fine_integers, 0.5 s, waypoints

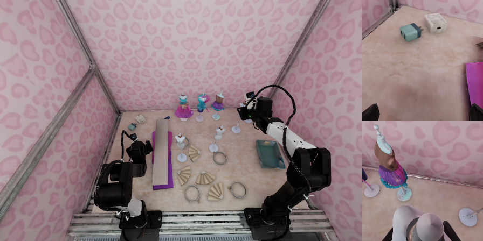R 516 -269 226, 86 16 -49, 18 -98 0, 40. L 385 358 74, 84 26 -47, 34 -94 8, 93. Camera -105 90 878, 64 1 -77, -2 -100 -2
51605,-26919,22598,-26233,-2308,-15344,3969,38528,35811,7383,-25478,-5035,-15597,9320

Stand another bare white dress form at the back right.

60650,-29148,22298,-26736,-312,-16130,3429,38547,35817,7412,-25468,-5032,-15607,9320
